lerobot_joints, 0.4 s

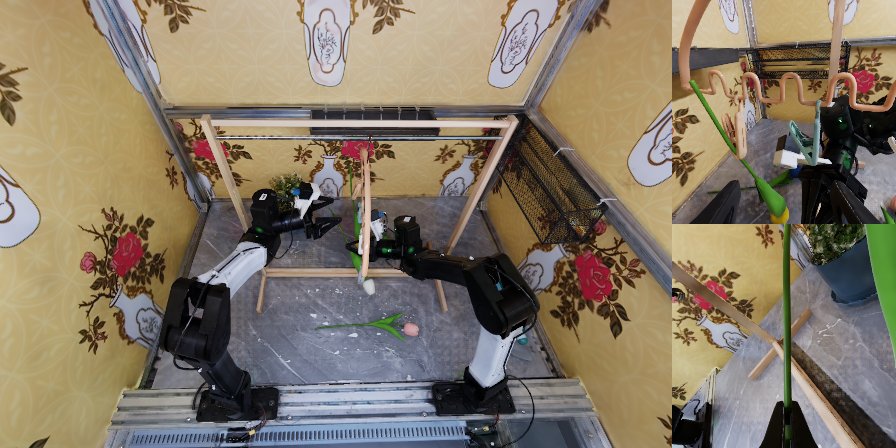R joints 24 108 59 27 -47 27, 390 1 163, 29 92 -27, 65 -39 -65, 4. L joints -15 96 66 28 58 5, 401 54 314, 30 -96 -2, -95 -29 -6, 65. Camera -129 62 894, 64 -2 -77, -2 -100 1
{"right_j1.pos": 24.1, "right_j2.pos": 107.5, "right_j3.pos": 58.5, "right_j4.pos": 27.1, "right_j5.pos": -47.1, "right_j6.pos": 26.7, "right_grip.pos": 4, "left_j1.pos": -14.6, "left_j2.pos": 95.7, "left_j3.pos": 65.5, "left_j4.pos": 28.2, "left_j5.pos": 58.1, "left_j6.pos": 4.9, "left_grip.pos": 71}

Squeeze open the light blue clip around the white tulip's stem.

{"right_j1.pos": 16.1, "right_j2.pos": 107.9, "right_j3.pos": 57.6, "right_j4.pos": 46.4, "right_j5.pos": -58.1, "right_j6.pos": 20.9, "right_grip.pos": 0, "left_j1.pos": -14.6, "left_j2.pos": 95.7, "left_j3.pos": 65.5, "left_j4.pos": 28.2, "left_j5.pos": 58.1, "left_j6.pos": 4.9, "left_grip.pos": 72}
